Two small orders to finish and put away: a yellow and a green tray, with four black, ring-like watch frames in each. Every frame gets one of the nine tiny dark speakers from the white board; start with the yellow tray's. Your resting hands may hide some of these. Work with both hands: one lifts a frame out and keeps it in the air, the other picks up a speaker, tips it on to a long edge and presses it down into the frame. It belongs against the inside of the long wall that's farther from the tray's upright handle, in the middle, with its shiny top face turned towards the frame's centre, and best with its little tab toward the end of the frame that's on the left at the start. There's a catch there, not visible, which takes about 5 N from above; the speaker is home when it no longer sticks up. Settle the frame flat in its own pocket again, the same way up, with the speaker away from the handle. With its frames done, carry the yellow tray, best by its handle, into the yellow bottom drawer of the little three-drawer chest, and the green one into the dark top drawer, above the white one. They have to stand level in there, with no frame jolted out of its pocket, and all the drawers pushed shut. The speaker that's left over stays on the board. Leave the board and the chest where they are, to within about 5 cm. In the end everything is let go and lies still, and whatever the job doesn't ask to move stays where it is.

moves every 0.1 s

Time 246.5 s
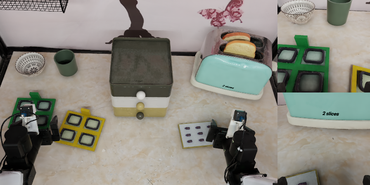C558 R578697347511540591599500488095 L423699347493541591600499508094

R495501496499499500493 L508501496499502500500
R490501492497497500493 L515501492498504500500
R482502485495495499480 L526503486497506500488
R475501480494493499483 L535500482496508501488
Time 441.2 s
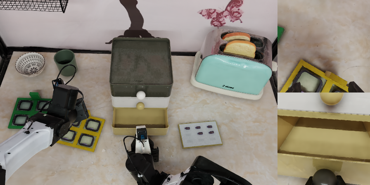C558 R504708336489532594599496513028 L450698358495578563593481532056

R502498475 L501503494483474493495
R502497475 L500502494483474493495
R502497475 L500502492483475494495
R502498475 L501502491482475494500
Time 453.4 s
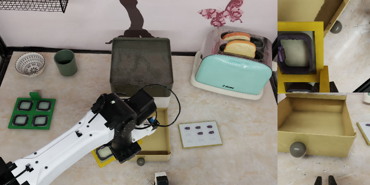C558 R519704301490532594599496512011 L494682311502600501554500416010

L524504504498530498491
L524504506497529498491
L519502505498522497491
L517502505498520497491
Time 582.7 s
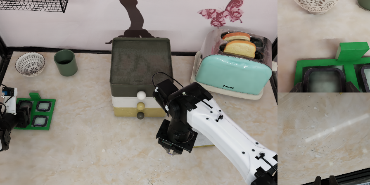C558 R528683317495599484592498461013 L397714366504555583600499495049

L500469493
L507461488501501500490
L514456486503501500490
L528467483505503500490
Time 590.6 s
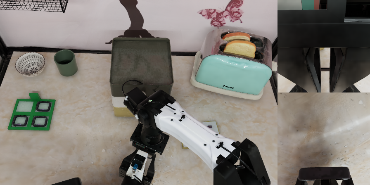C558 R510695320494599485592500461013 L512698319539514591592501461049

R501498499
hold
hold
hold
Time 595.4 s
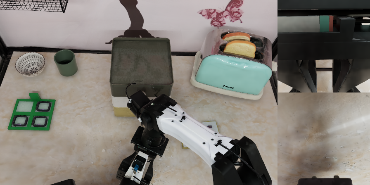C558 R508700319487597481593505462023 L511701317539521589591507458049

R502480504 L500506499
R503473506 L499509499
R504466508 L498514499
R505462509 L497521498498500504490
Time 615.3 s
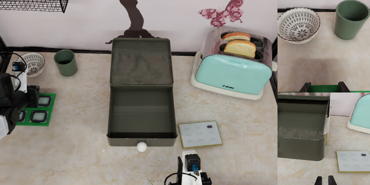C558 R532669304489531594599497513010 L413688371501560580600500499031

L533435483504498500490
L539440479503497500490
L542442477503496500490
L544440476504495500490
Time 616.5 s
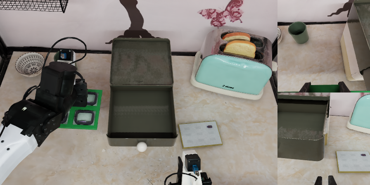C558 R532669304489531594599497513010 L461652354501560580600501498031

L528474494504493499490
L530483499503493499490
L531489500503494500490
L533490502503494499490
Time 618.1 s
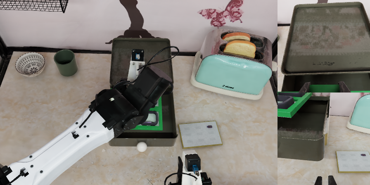C558 R532669304489531594599497513010 L503652354499560580600502500031

L506488503504496499490
L504489502503497500490
L500490502503497500490
L501489502504496500490
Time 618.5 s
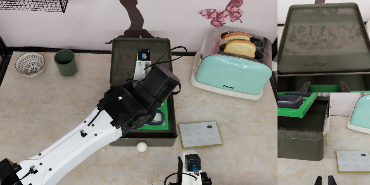C558 R532669304489531594599497513010 L507652355498560580600502500031

L502489502504496499490
L504489502504497499490
L502489502504497499490
L497489502504497499490
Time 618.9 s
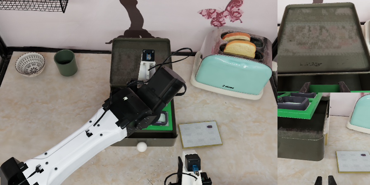C558 R532669304489531594599497513010 L509652355498560580600502500031

L495488503504497499490
L494488503504497499490
L494488503504497499490
L494488503504497500490
L495488502503497499490
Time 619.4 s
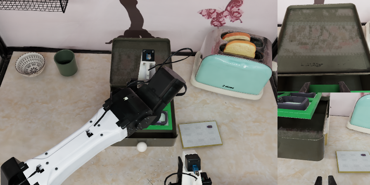C558 R532669304489531594599497513010 L509652355497559580600503502031

L497489502503498499490
L498492501
L498497500
hold
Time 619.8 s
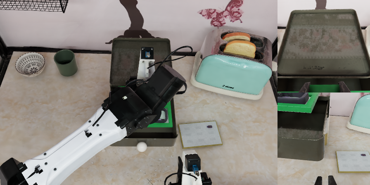C558 R532669304489531594599497513010 L508650355496558582600502503031

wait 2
L499502500
L498505500
L498506500
L498507499
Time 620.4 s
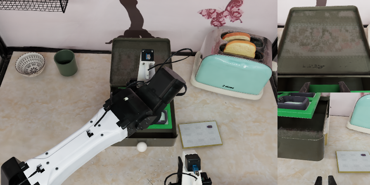C558 R532669304489531594599497513010 L508652355496558581600503503031

L498503499
L498500499
L497498499502501498490
L497497499502501497490
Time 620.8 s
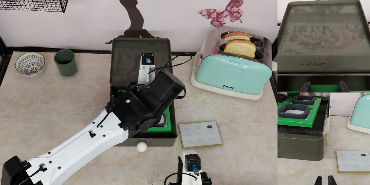C558 R532669304489531594599497513010 L508656355495559581600504503031

L497496499502501497490
L498497499502501497490
L499499499501501498490
L498500499
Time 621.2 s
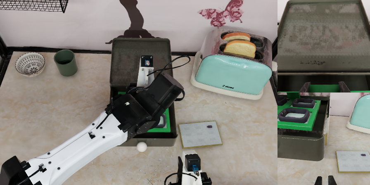C558 R532669304489531594599497513010 L508657355495558581600503503031

L498501499
L498503499
L498502499
L498500499502501497490
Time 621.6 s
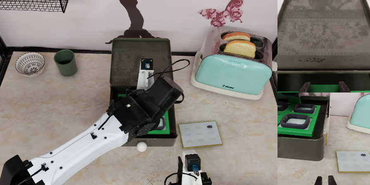C558 R532669304489531594599497513010 L508661355495559581600504503031

L499499499502501497490
L499498499502501497490
L499498500502501497490
L499500499502501497490
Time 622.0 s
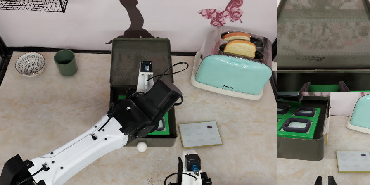C558 R532669304489531594599497513010 L508663355495559581600504503031

L498500499
L499500499
L499499499
L499499499
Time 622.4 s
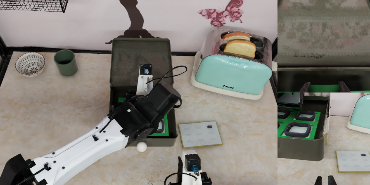C558 R532669304489531594599497513010 L508666355495558581600504503031

L499500499
L499500499
L499499499
L499500499
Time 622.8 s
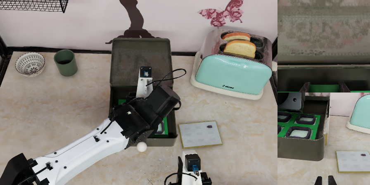C558 R532669304489531594599497513010 L508669355495558581600503503031

L499500499
L499498499
L499499499
L499499499
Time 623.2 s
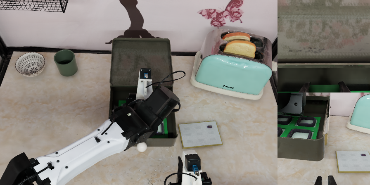C558 R532669304489531594599497513010 L508670355496558581600503503031

L498499499
L498499498
L499500498
L498500498
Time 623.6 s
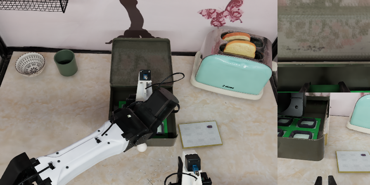C558 R532669304489531595599497513010 L508671355496557582600502503031

L498503498
L498505498
L498508498
L498511498
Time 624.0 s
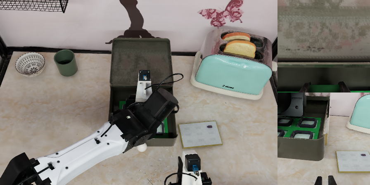C558 R532669304489531595599497513010 L508671356497556583600500503031

L497511497
L500500500500500500490
hold
hold
hold
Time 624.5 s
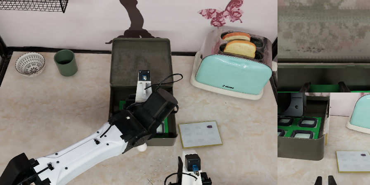C558 R532669304489531595599497513010 L508671356498556583600500503031

L500501500500500500514
L500501500500500500505
L500501500500500500521
L501501500500500500514
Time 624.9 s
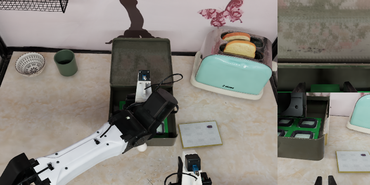C558 R532669304489531595599497513010 L508671356497555583600500504049

L501496500500500500510
L501491500
L500482496
L499477492
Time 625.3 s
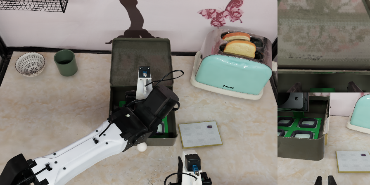C558 R532669304489531595599497513010 L508666356498554584600498504054

L496471487498500502500
L494464484498500502500
L485465480498501502500
L475468478498501502500
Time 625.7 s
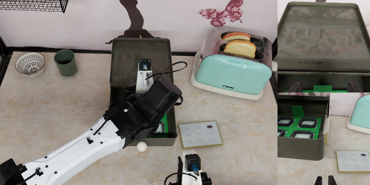C558 R532669304489531595599497513010 L508656354498554584600497504054

L462480479497501502508
L455493481497501503508
L456507484496501504505
L458511488496502504507
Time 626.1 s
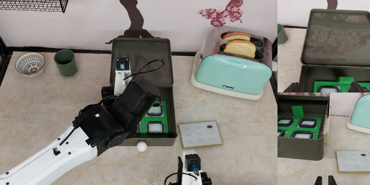C558 R532669304489531595599497513010 L494649348495553584600498507063

L462509489497504502506
L462506488497505501500
L474503491498505500500
L475502491499505500506
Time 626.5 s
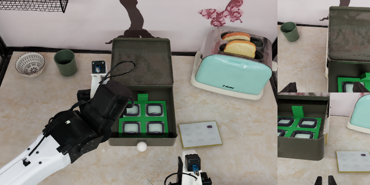C558 R532669304489531595599497513010 L481649345494554584600499508068

L473506491498505500506
L466510489497505501500
L474506491498505500500
L481504492498506500506
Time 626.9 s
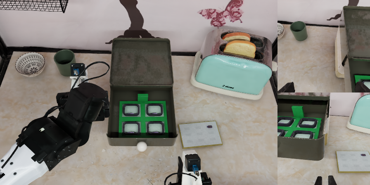C558 R532669304489531595599497513010 L469648343494554584600499508073

L486506493498506500506
L484510493497505501500
L486510493497505501500
L490509494498505500500
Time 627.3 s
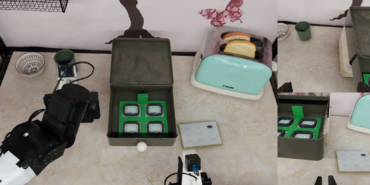C558 R532669304489531595599497513010 L463648341494554584600499508077

L493509495498505500500
L497509496498505500500
L498509497498505500500
L497509497498505500500
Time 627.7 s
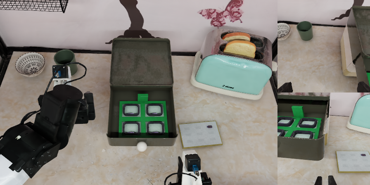C558 R532669304489531595599497513010 L460648340495554584600499507077

L495509496498505500500
L495508496498504500500
L498507496498504500500
L501508497498505500500
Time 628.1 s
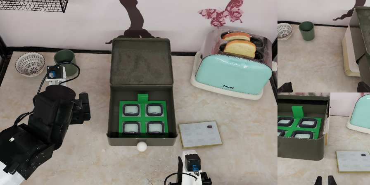C558 R532669304489531595599497513010 L458648340495554584600498507077

L503510497498505501500
L503510497498504501500
L503509498498504500500
L503509498498504500500
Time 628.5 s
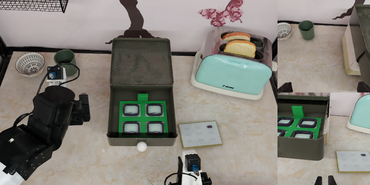C558 R532669304489531595599497513010 L458649340496555584600499506077

L503507498498503500500
L502504499
hold
hold
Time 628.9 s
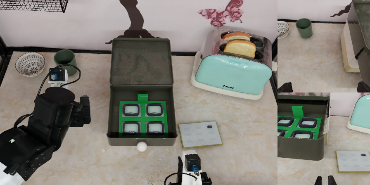C558 R532669304489531595599497513010 L459650339498556583600499503077

hold
hold
hold
R495500503
R490500507
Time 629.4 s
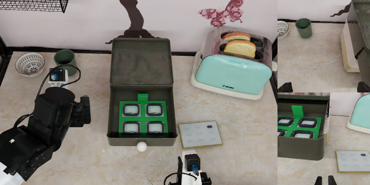C558 R532669305490531594599496512010 L459650339498556583600499503077

R482500511
R476496515
R470491516501498504500
R468489517501498505500
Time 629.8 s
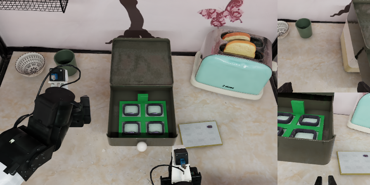C558 R527672309493533594599492510010 L459650339498556583600499503077

R468489516501498505491
R469490516501498505491
R476491516501497505500
R483491515501497505500
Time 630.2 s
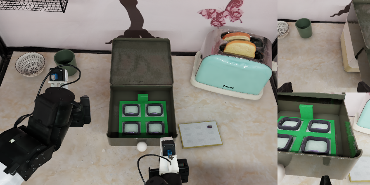C558 R521672314493533594599493510000 L459650339498556583600499503077

R488491515501497504500
R488490516501497504500
R488491521501497504500
R488490526501497504500
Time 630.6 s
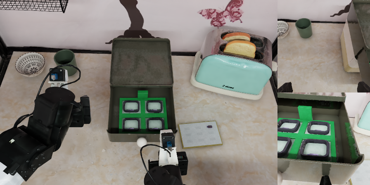C558 R520672319494533594599493509000 L459650339498556583600499503077

R488491532502496504500
R487490537502496503500
R486490540502495503500
R485488542502495504500
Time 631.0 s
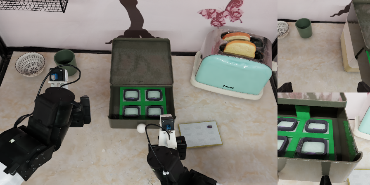C558 R521673331495534594599493508000 L459650339498556583600499503077

R485488542502494504500
R485488541503494504500
R485488540503494504500
R485488537503495503500
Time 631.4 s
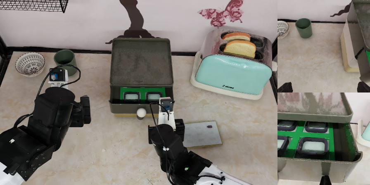C558 R520673343495534594600494508000 L459650339498556583600499503077

R485489528503495503500
R486489523503495503500
R487489521503495503500
R488489518503495503500
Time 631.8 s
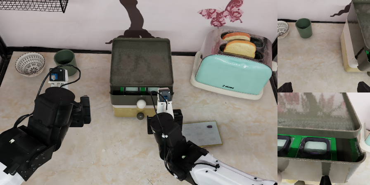C558 R519673350494534594599494509000 L459650339498556583600499503077

R489489516503496503500
R489489514503496503500
R489489512503496503500
R490490512503496503500
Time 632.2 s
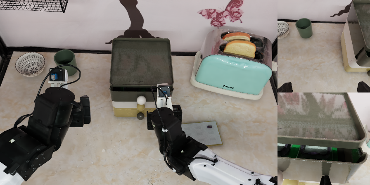C558 R519673353493535594599494510000 L459650339498556583600499503077

R490490512503497503500
R490490513503497503500
R490490514503497503500
R491490513503497503500
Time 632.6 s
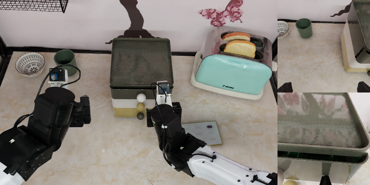C558 R519673355493535594599494510000 L459650339498556583600499503077

R491490512503497503500
R491490510503497503500
R491490508503497503500
R491490506503497503500
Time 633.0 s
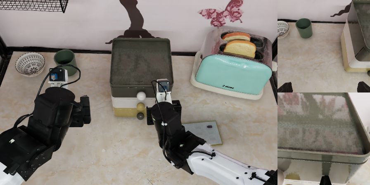C558 R519673357493535594599494510000 L459650339498556583600499503077

R491490506503497503500
R491490506503497503500
R493491505503497503500
R494492504503498503500
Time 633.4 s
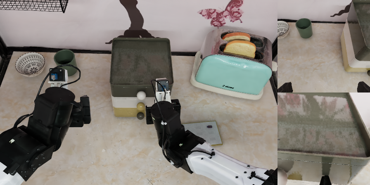C558 R518672357491534594599495511000 L459650339498556583600499503077

R495492504502498503500
R497493503502499502500
R498494502
R500496501
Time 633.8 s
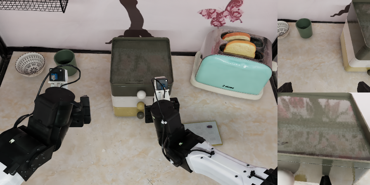C558 R516671358489533594599496513000 L459650339498556583600499503077

R501497501
R501498501
R501498501
R502498493
R502498485
R506498474501501500516
R510498464501501500516
R510502466499501499512
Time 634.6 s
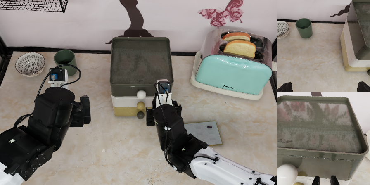C558 R517668354488529595599498514016 L459650339498556583600499503077

R511507468498502498523
R512512471496502498523
R513517469495502497512
R512515471495502497500
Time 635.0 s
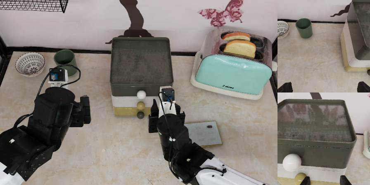C558 R519666348487527595599499513039 L459650339498556583600499503077

R511516474495502496500
R511518476494502496512
R511520477494501495512
R511520478494501495506
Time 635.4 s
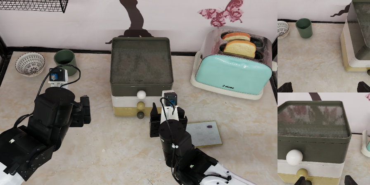C558 R520665344487526596599500513050 L459650339498556583600499503077

R511520478494501495500
R510520478494501495500
R509521481494501495500
R509521484493501495500
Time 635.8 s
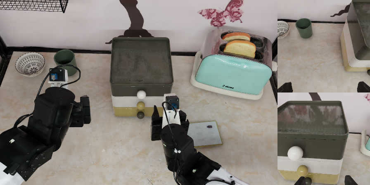C558 R521665342487526596599500513050 L459650339498556583600499503077

R508521486493502495500
R508521486493501495500
R508520486494501495500
R507519486494501495500
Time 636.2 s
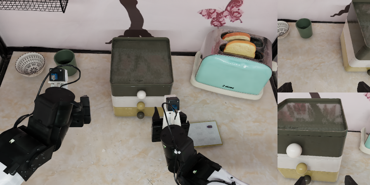C558 R521666341488528595599500513050 L459650339498556583600499503077

R507517489495501495500
R505513493496501496500
R504509496497501497500
R502505498
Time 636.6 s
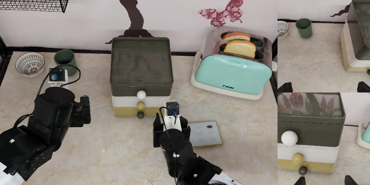C558 R523670339490532594599496512050 L459650339498556583600499503077

hold
hold
hold
hold
